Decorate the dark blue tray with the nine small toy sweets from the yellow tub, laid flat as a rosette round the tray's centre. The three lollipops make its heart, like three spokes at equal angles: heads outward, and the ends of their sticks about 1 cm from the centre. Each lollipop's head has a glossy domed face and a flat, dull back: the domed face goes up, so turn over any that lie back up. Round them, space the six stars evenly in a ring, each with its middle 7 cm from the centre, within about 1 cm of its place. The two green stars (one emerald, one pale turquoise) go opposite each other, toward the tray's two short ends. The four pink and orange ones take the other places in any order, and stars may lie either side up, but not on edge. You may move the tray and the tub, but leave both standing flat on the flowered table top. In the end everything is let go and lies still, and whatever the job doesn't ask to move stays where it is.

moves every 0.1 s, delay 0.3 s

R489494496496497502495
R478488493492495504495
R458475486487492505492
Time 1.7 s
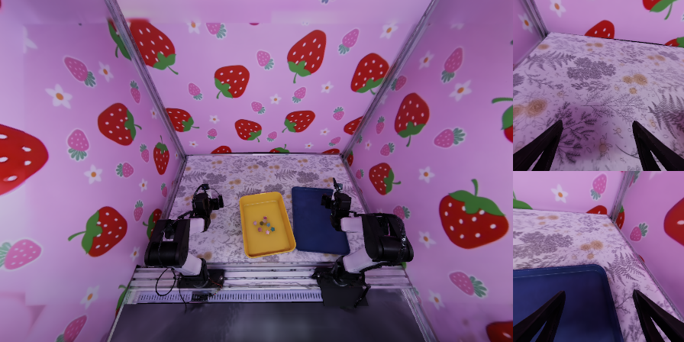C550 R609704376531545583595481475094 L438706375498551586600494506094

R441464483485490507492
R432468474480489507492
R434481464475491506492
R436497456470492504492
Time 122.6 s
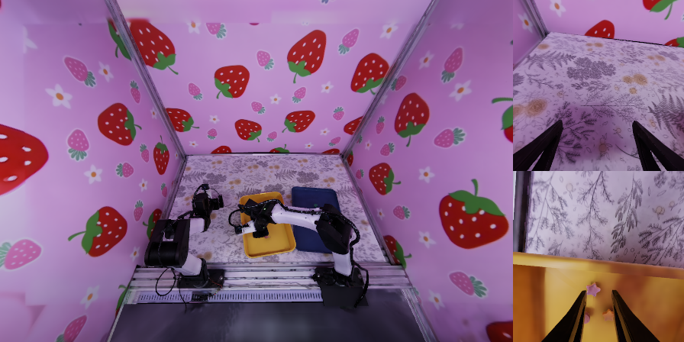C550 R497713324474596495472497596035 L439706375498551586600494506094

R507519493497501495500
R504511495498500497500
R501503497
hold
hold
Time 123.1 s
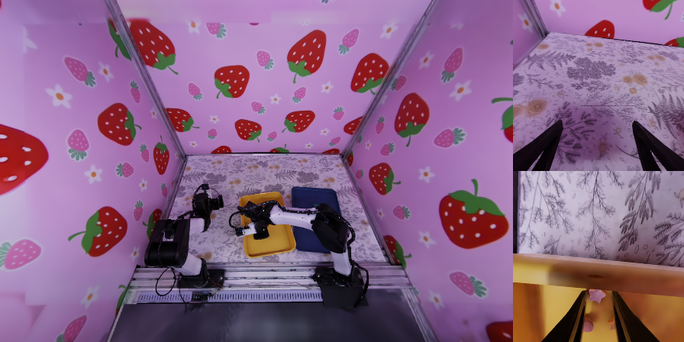C550 R499718322478597493473500596035 L439706375498551586600494506094

hold
R500496499
R500492499499500502500
R498490498499500504500
R495488497498500506500
R495488497498500506500
R494489497498500505500
R495491498499500505500
R496493498499500504500
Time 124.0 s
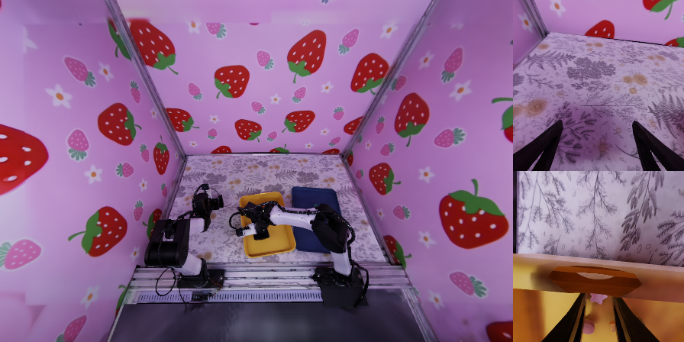C550 R499718322477597493473501596035 L439706375498551586600494506094

R497495499499500504500
R498496499499500503500
R498498499499499503500
R498499499499499503500
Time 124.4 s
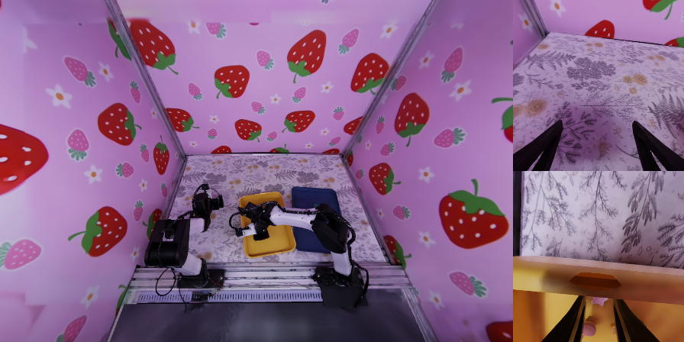C550 R499718321476597492474501596035 L439706375498551586600494506094

R498499499499499503500
R498500499
R498500499
R498500499
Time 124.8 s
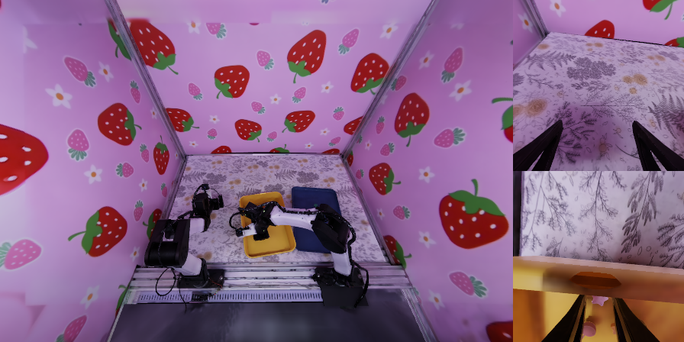C550 R499718321476597492474501596035 L439706375498551586600494506094

R498500499
R498500499
R498500499
R498499499
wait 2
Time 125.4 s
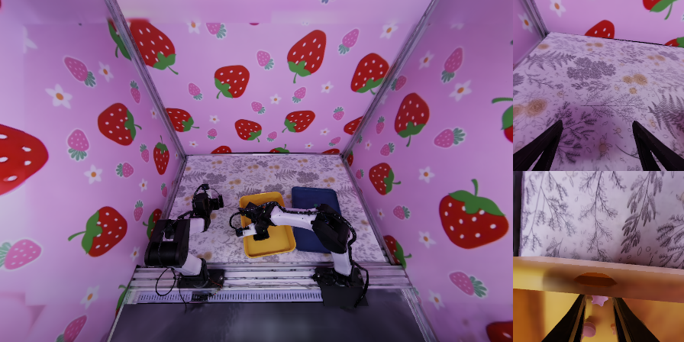C550 R498718321475597492474501596035 L439706375498551586600494506094

hold
hold
hold
hold
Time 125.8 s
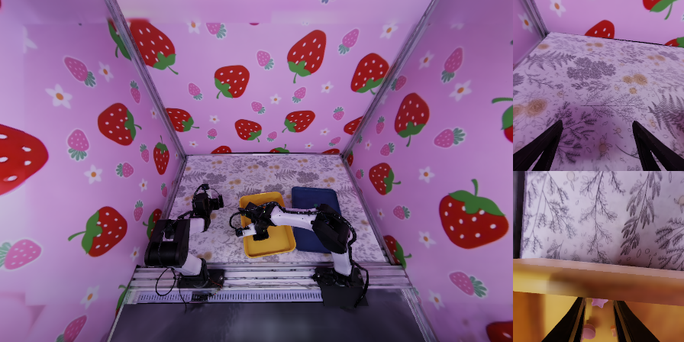C550 R498718321474596492473501596035 L439706375498551586600494506094

hold
hold
R501500499500500499495
R501500500500500499495
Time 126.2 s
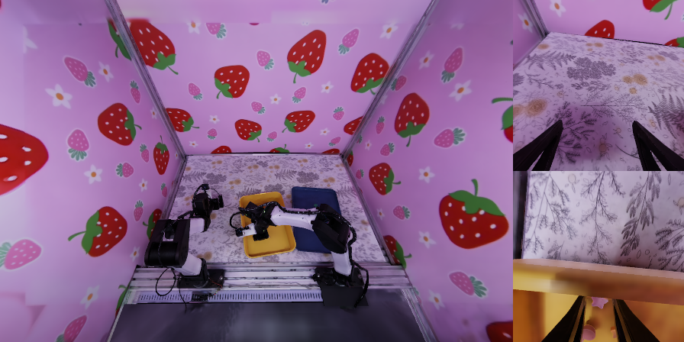C550 R498718321473596491473501596035 L439706375498551586600494506094

R501500500500501500495
R501500500500501499495
R501500500500501499495
hold
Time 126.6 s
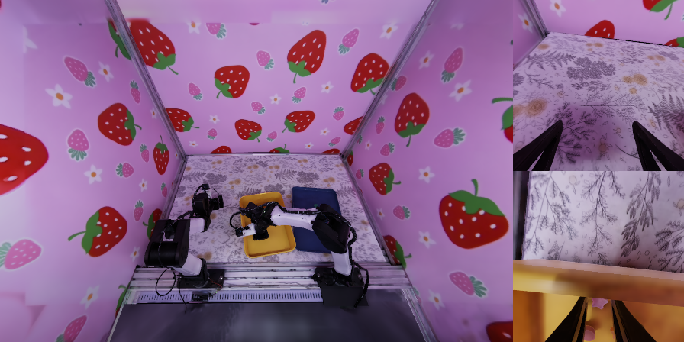C550 R497718321473596491473501596031 L439706375498551586600494506094

hold
hold
hold
hold
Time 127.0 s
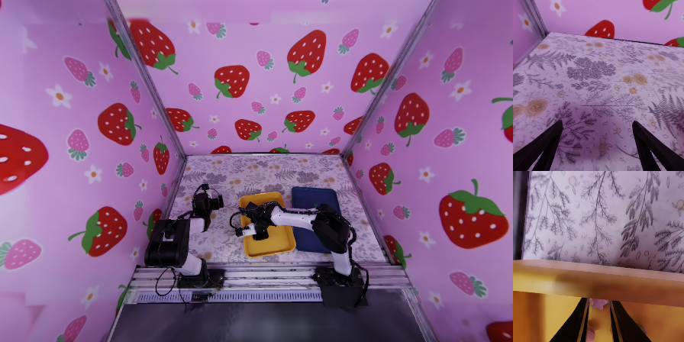C550 R497718321472596491473501596026 L439706375498551586600494506094

hold
hold
hold
hold
R501500500500500499495
R501500500500500499495
R501500500501500500495
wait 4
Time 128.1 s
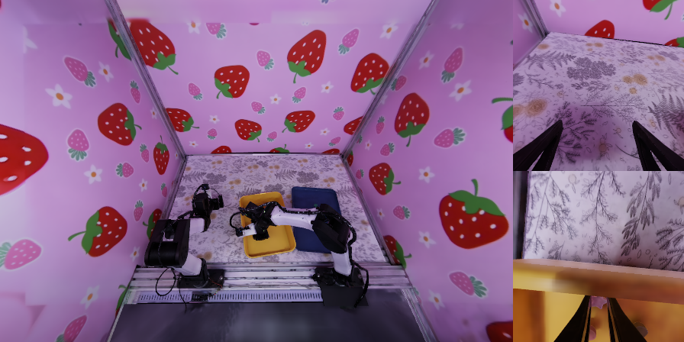C550 R498718321473596491473502596021 L439706375498551586600494506094

R500500501501500500495
R500500501501500500495
R500500501500500500495
R500500501500500500508
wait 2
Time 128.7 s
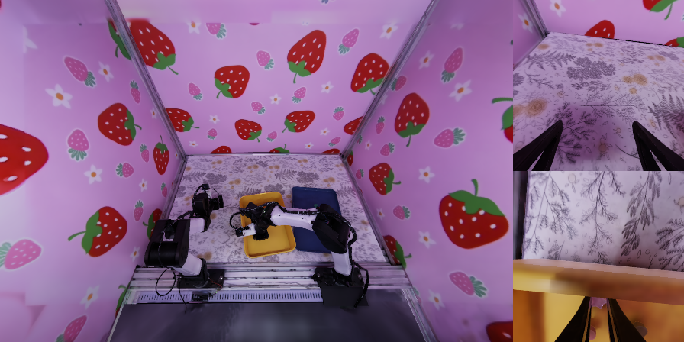C550 R498718321473596491473501596020 L439706375498551586600494506094

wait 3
R500490500
R500480500
R502453501
R501427504501501502500
R515416515502507504500
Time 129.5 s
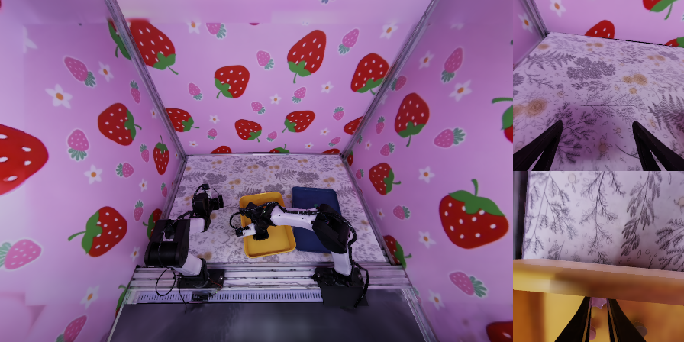C550 R498718321474596491473502596020 L439706375498551586600494506094

R533419524503513505500
R559448531501520502500
R571473537499524500500
R575491537499526499500
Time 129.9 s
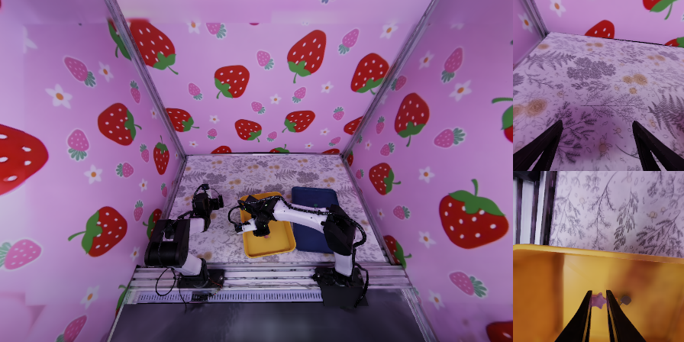C550 R500702322474596492475501597020 L439706375498551586600494506094

R573496537499526500500
R569494538501527502500
R567490540503527503500
R566494541504527503500
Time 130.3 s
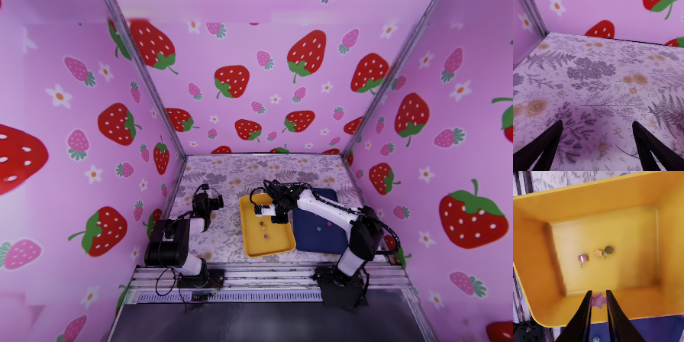C550 R523694334474597498501503600020 L439706375498551586600494506094

R565498541504527503500
R562513539504526502500
R558523540505525502500
R542531534506523502500
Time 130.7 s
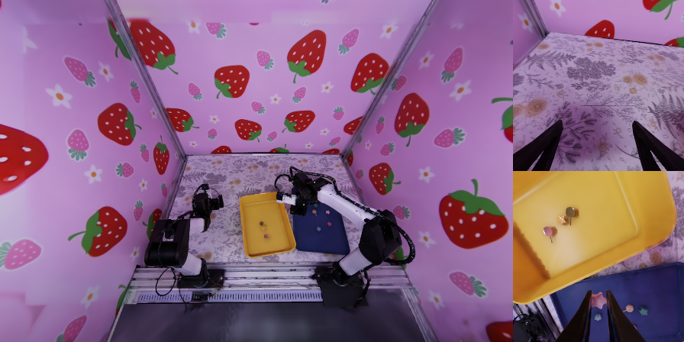C550 R547694345476597505533503594020 L439706375498551586600494506094

R528535531507521502500
R513535525506517502500
R505531522506515502500
R501521522507510502500
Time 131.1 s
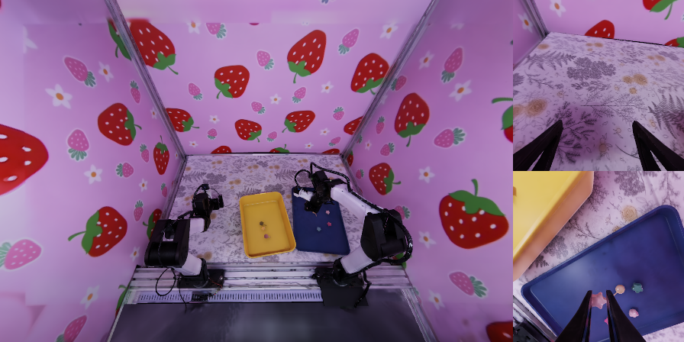C550 R566703353479597510558504582020 L439706375498551586600494506094

R501516521508507502500
R500510520507504502500
R501507517506503502500
R501503515505503502500
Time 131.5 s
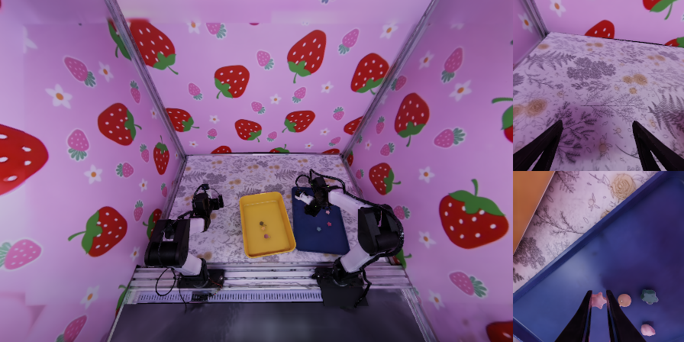C550 R568714354481597512567504574020 L439706375498551586600494506094

R501501513505502502500
R501500512504502502500
R500499511503502502500
R500499510503502502500
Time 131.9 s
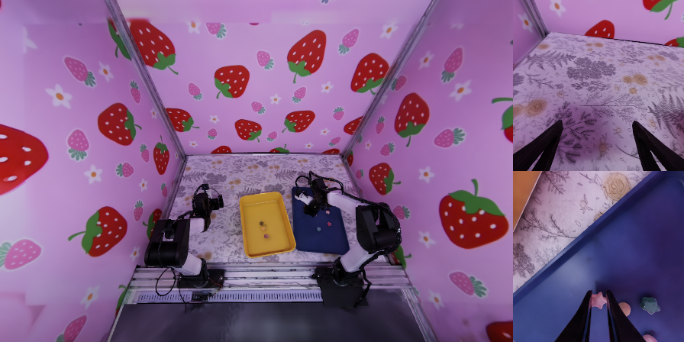C550 R568717355480597515568503573020 L439706375498551586600494506094

R500499510503501501500
R500499509503501501500
R499498507
R499498505
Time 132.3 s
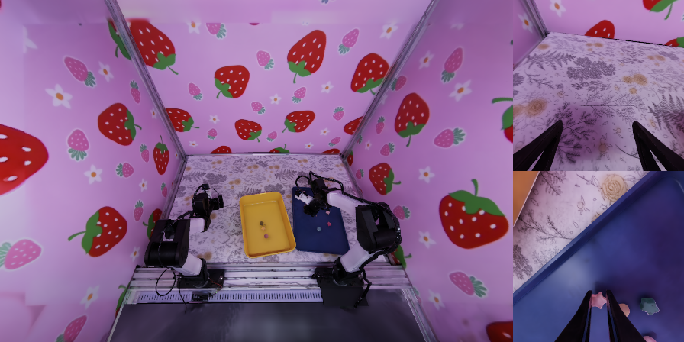C550 R568717356480597516569502573020 L439706375498551586600494506094

R499498503
R499498503
R499498502
R499498501
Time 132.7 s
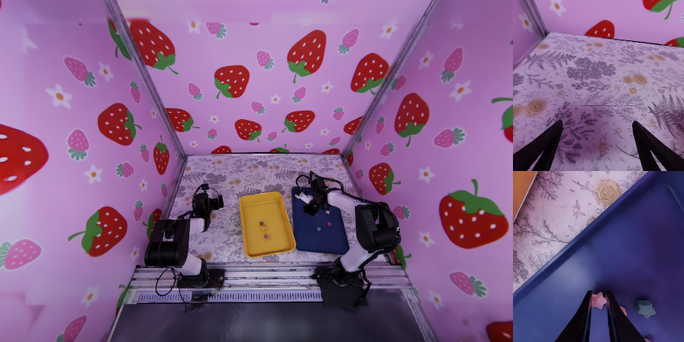C550 R568717358480596518569501572020 L439706375498551586600494506094

R499498501
R499498501
hold
hold
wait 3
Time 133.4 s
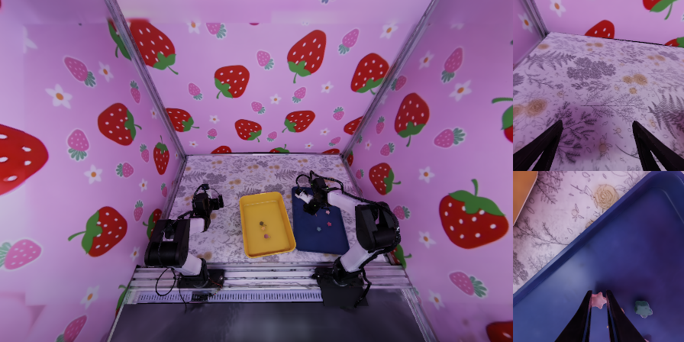C550 R568717358480596519569501572020 L439706375498551586600494506094

R499504499500500501506
R498509499
R498509498
R499508497
R500507495
R500507494
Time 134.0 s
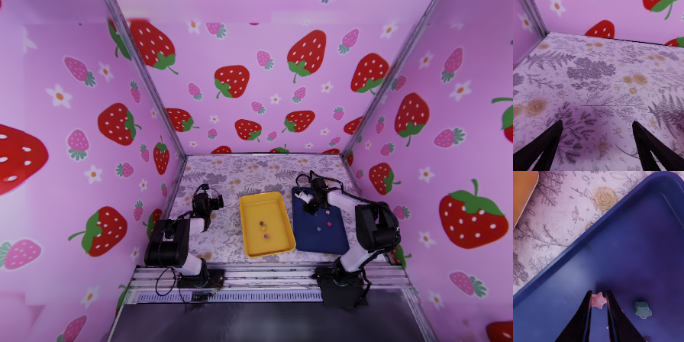C550 R568717359479596519569500572020 L439706375498551586600494506094

R500507494
R500507494
R500506495498500499514
R499503498499500500512
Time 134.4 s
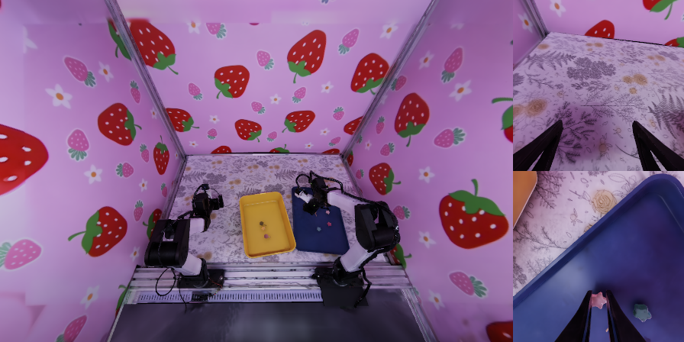C550 R568717359479596520569500572020 L439706375498551586600494506094

R499502499500500500507
R500501500
hold
hold
